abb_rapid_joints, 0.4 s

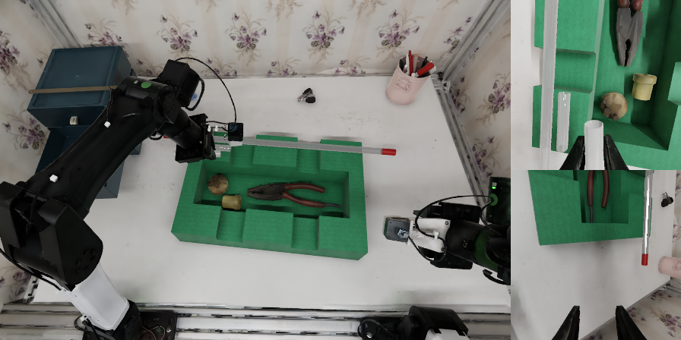R joints -4 46 57 -71 -12 -86, 183 -277 204, 51 20 -84, 86 -12 49, 32. L joints -19 108 97 -67 16 70, 368 132 152, 13 -32 -94, -99 -1 -13, 15. Camera 5 -5 748, 47 5 -88, 2 -100 -4
T_ROB_R: MoveAbsJ [-4.4,46.4,57.3,-71.3,-12.4,-86.3], vmax, fine, tool0;
T_ROB_R: g_MoveTo 31.7;
T_ROB_L: MoveAbsJ [-19.0,107.7,97.5,-66.8,15.5,70.1], vmax, fine, tool0;
T_ROB_L: g_MoveTo 14.5;

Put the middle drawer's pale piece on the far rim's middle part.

T_ROB_R: g_MoveTo 31.9;
T_ROB_L: MoveAbsJ [-27.9,115.4,107.5,-64.8,14.1,62.2], vmax, fine, tool0;
T_ROB_L: g_MoveTo 8.3;
